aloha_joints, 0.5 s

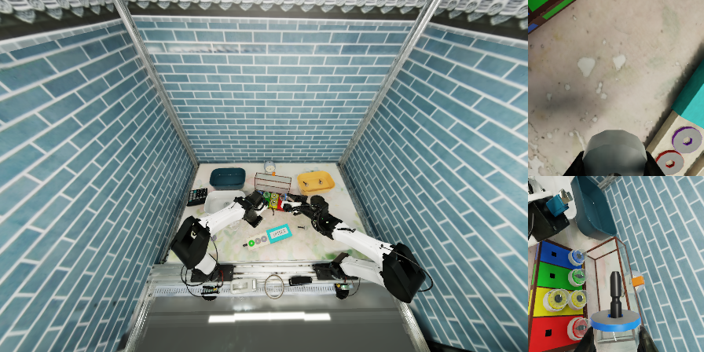R joints 33 68 33 19 -8 -59, 310 -74 203, 72 64 -28, 54 -26 80, 31. L joints -39 91 60 -47 4 5, 238 98 73, 12 -19 -97, -70 -72 5, 40. Camera -107 61 891, 63 -1 -77, -1 -100 1
[-0.674, 1.590, 1.046, -0.812, 0.076, 0.080, 0.43, 0.574, 1.181, 0.570, 0.331, -0.143, -1.036, 0.33]

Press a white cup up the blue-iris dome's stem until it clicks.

[-0.618, 1.359, 0.954, -0.553, 0.261, 0.087, 0.32, 0.363, 1.522, 0.589, 0.829, -0.720, -1.297, 0.21]
